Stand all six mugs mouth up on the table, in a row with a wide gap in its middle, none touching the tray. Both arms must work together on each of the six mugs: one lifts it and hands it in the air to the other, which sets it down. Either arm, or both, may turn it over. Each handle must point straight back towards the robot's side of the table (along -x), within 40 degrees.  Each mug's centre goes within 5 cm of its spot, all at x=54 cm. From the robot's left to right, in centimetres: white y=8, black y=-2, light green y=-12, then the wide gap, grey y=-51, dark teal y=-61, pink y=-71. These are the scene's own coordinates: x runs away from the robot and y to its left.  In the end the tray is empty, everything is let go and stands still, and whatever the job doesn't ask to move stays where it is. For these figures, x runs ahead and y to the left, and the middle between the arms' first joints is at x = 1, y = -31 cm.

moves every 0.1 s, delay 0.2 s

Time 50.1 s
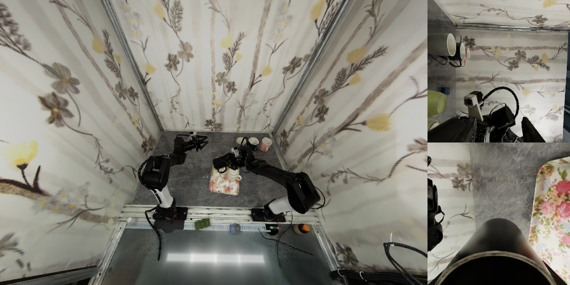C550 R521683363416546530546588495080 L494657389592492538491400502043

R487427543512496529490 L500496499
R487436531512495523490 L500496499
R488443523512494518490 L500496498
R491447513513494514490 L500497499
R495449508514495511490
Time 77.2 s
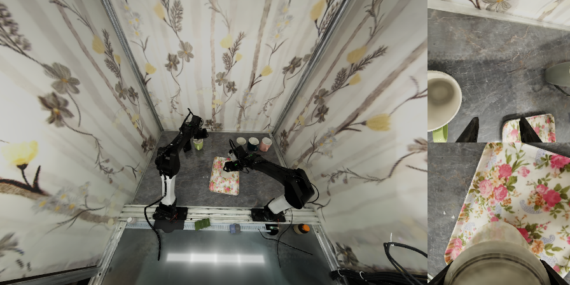C550 R531697355453586521586540531082 L490678415545576547589455487038

R468446527500506544490 L519455488520513462500
R469444529500505544490 L516459484519513464500
R471441531500504545490 L511465481518512467500
R474439532500503545490 L508467481517511469500
R478436531500502544490 L505464481518510471500
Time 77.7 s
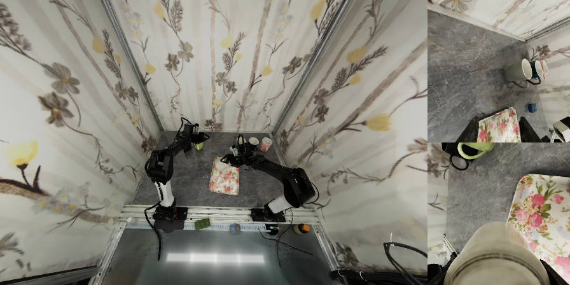C550 R523688364424560526565575514082 L494675408576545547560424476038

R482431530501502544490 L503460481518509473500
R486431527501501541490 L502461479517508476500
R491434524501500539490 L501464478516508478500
R493439521501499535490 L501471478513507481500
R496444518501499531490 L500479479510506483500
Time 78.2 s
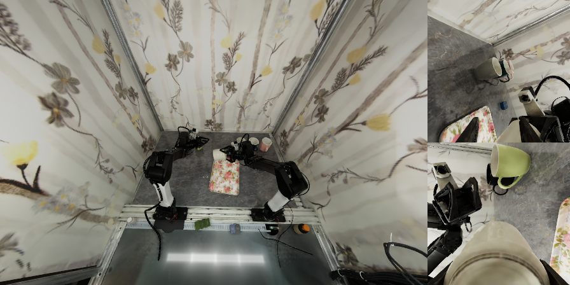C550 R519679376409527532527596496082 L494673400589515544531411467038

R496450513502498526490 L501488483507504487500
R497452512504498522490 L502497487504503489500
R497456510506498518490 L505502490502502493500
R498459510508499514490 L509505491501502495500
R498459507511499511490 L507504494501501497500
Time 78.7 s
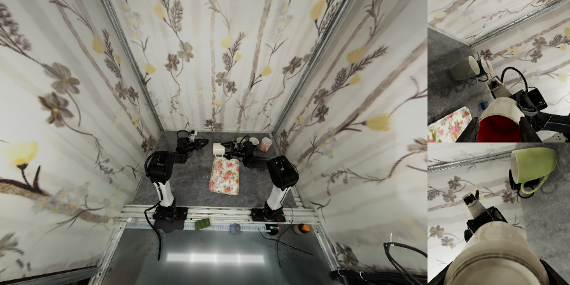C550 R517675383406507533500598480082 L495668394592497539513409461038

R499458505514499509490 L506504496
R500459504515499507490 L503504497
R500461504515499506490 L501504498
R500463505515500506490 L501504498
R500463505515500506490 L501504499
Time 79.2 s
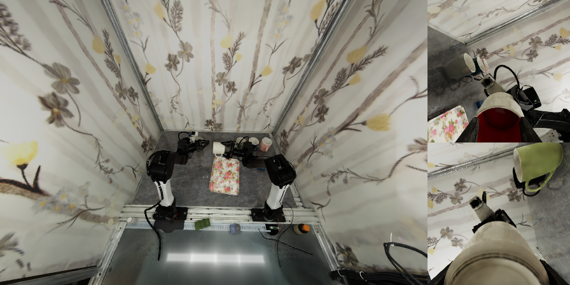C550 R517674384405503532494597475082 L496669392592494538510408462038

R501466504514500505490 L501504499
R501475501511500504490 L501502500
R501484499507500503490
R500489498505500502490
R500493499
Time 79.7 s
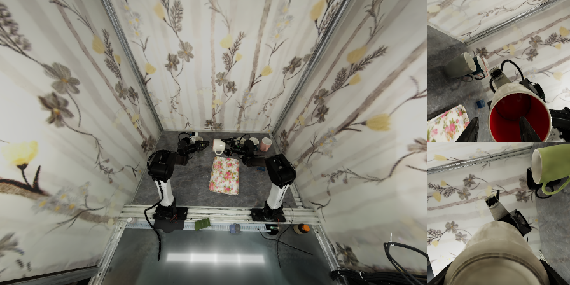C550 R517667386405496532491598485082 L496670392592493538509408461038

R500496499
R500497499
hold
hold
hold
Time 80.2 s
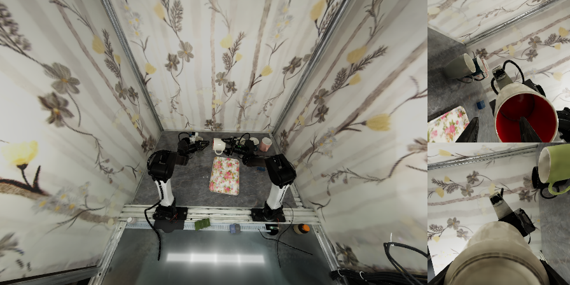C550 R517665385405493531489599488082 L496669392592493538509409460038

hold
L507503502500498500500
L514506504500496500500
L524508502
R500502501 L530509500500499501500
R500503501 L527506499501500501500
R500503501 L522503499501501501500
R500503501 L512498503502500501461
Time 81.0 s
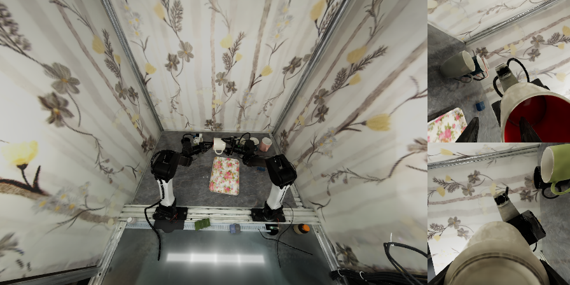C550 R517664385405493531489599489082 L505672391592494538509408462038

R501503501 L504496505502499500461
L501498506501499501482
R500499500497500502490 L500499503503500502492
R500499500496500502490 L500498503505500502493
R500499500496500502490 L501498503505500502493
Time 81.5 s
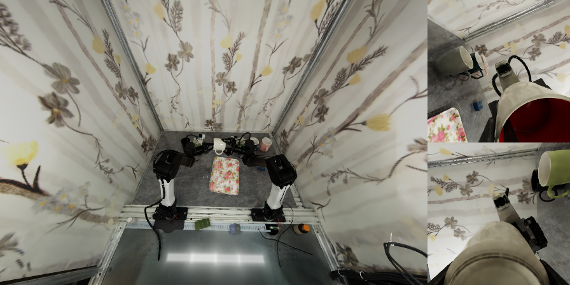C550 R517665386405494532491599492082 L509673390592494538508407464007

R500499500496500502514 L501498502505500502493
R500499500496500502511 L500498503505500502493
R500499500496500502510 L500498503505500502493
R499501498503499499500 L500497502504500501493
R499501497506498497500 L500498502
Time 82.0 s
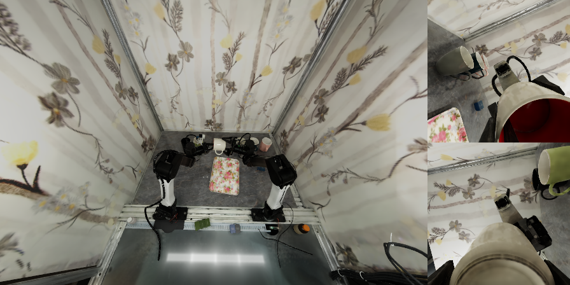C550 R517664386406493533488598485092 L509673390592494538509408463007

R499501497507498497500 L500499502
R506500493508496498500 L492500499499502501493
R513498490508494498500 L483500496497503502493
R526507493505498494500 L469505500494500507493
R539515501502504490500 L453510507492494511493
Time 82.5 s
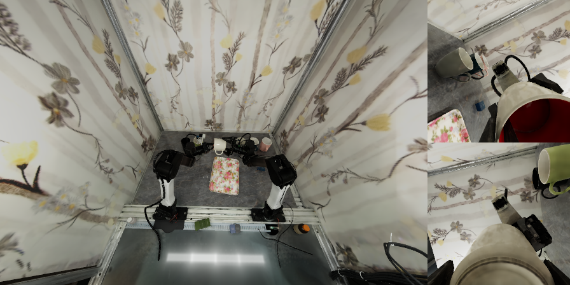C550 R518664385405493532488598485092 L509673390593494536509409459007

R541521503503509484500 L443511510491489516493
R535530500502510479500 L442513507491488518493
R524552490498508472500 L449505498494490520493
R521569486494508467500 L451500494497492520493
R525576482493509463500 L450497493497493521493
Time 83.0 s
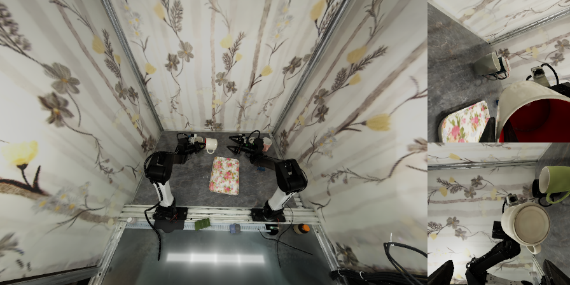C550 R530659384407497536497600499093 L490680396587514547530409473007

R529576478493509461500 L447494494497494522493
R534575474493508459500 L441492495497493523493
R538573471493507457500 L438491492496493524493
R542570469492506456500 L432485493497493527493
R544567466491506456500 L427480495499493529493
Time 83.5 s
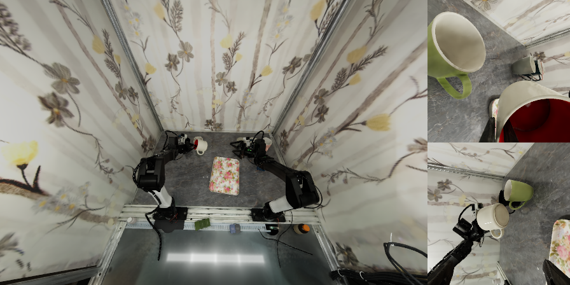C550 R537668379416525548532595505093 L468685396572543554558420486007

R547563465490505456500 L422476498501493530493
R549559463489505456500 L419477499501493530493
R552555462489504456500 L419485498498492531493
R553550460489503456500 L419495498494492530493
R553545459489501456500 L423508499487493529493
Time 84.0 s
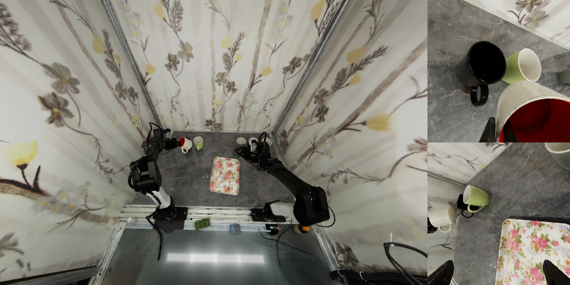C550 R550675372440553560568573504093 L435681399542567562586449496006

R554542458488500456500 L425514499482494528494
R552539458487499458500 L444517513480498525493
R550535459487499460500 L462517524480501521493
R545532461486498464500 L486519537485504516494
R541531463486498467500 L506522543489507512494
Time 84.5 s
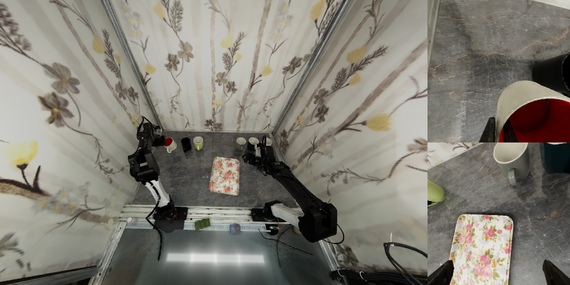C550 R566678364470570565592539501093 L405687404508587549599486509006

R535531466486498472500 L518523536495507507494
R530530469485498475500 L519522531499505504494
R524531472485498480500 L511520515500501501494
R519533474484498483500 L502516510502499500494
R514533476484498487500 L499510506503498500494
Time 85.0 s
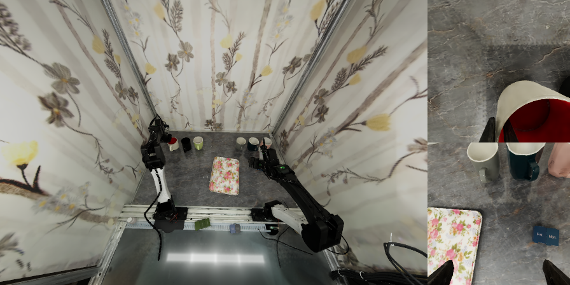C550 R576678358490574567599514499093 L408702420500593536600501498006

R511533477484498489500 L500509502502497499494
R510533478484498490500 L500506500501497498494
R509532478484498491500 L500506496499497498494
R509532478484498491500 L501506495499497498534
R507529480485498492500 L501506495499497498534
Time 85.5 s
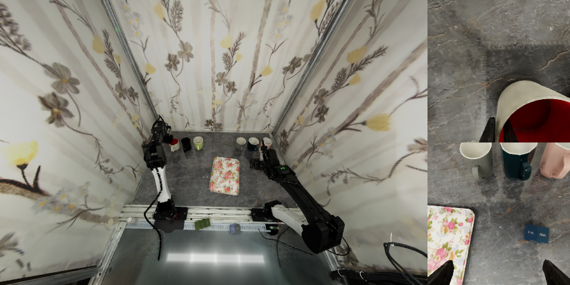C550 R578678357495575566600508499093 L408706422499593538600502496006

R506522484488499494500 L501506494498497498524
R504514488491499496500 L500503494498497498500
R503508492495500498500 L501502495499497498500
R501504495 L501501495499497498500
R500502498 L503488488497498498500
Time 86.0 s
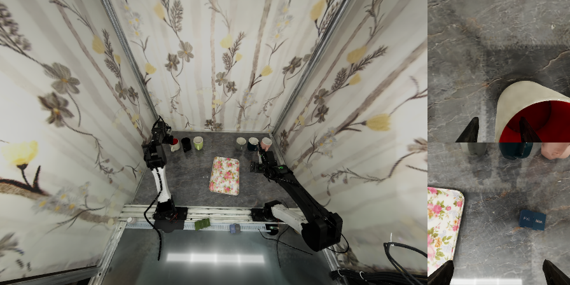C550 R580685352499582557600501501093 L408708422500593537600502497038

R500500500 L504472483496499498500
L502437486505500500500
L499403492515500503500
L501397481520501504500
L505408466520501504500
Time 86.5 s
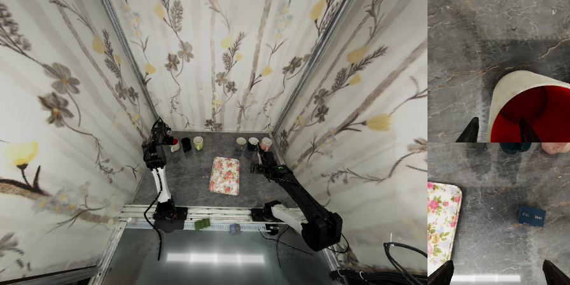C550 R580686351499583555600500501093 L409705418500594534600500499038

L512447442512501501500
L515479433506501500500
L515500435502502499500
L514505441
L511504454503502500500
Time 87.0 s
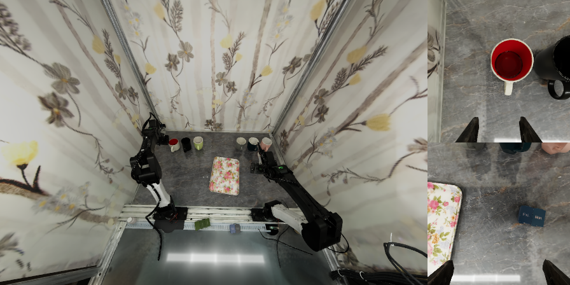C550 R580686351499583555600500501093 L413681396498588547600502500038

L510504462504502500500
L507504476503502500500
L505507482501502500500
L502503493
L500500499502502500500
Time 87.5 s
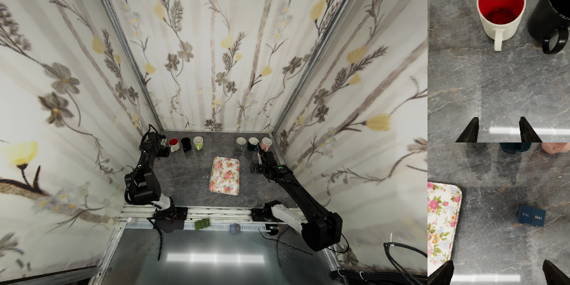C550 R580686351499583555600500501093 L417686376499589545600500501038

L499495503503502501500
L499494503503502501500
L500494503503502501500
L500494502503502501500
L500495502503502501500
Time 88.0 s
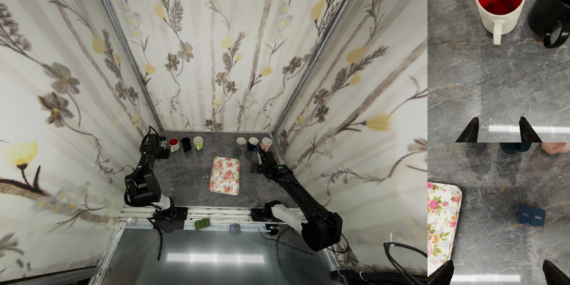C550 R580686351499583555600500501093 L418688374500590544600500501038

L500496501
hold
hold
hold
hold
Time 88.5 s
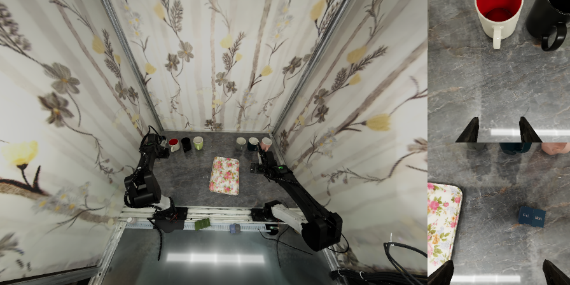C550 R580686352499583556600500501093 L418686375500588547600501499038

hold
hold
hold
hold
hold
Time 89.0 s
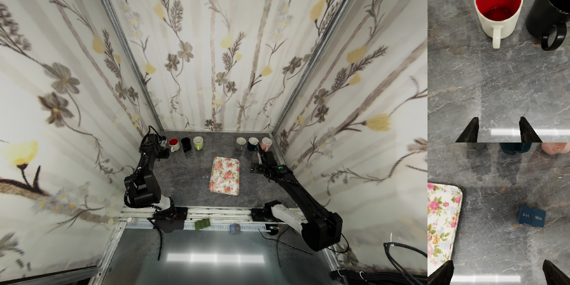C550 R580686352499583556600500501093 L418686375500588547600501499038

hold
hold
hold
hold
hold
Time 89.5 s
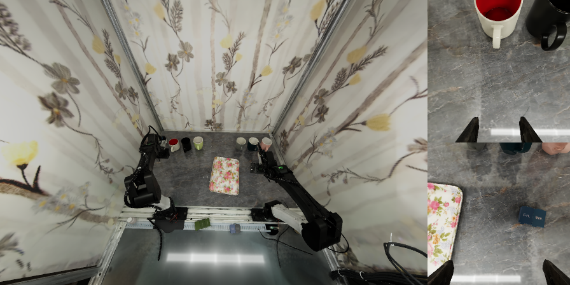C550 R580686352499583556600501501093 L418686375500588547600501499038

hold
hold
hold
hold
hold
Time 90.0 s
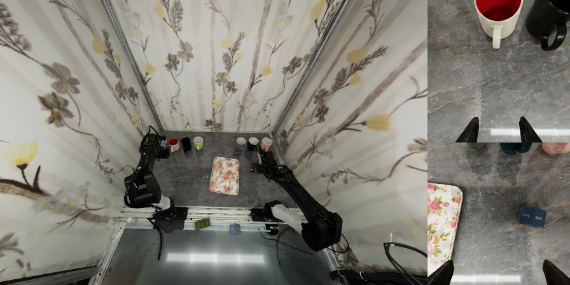C550 R580686352499583556600501501093 L418686375500588547600501499038

done
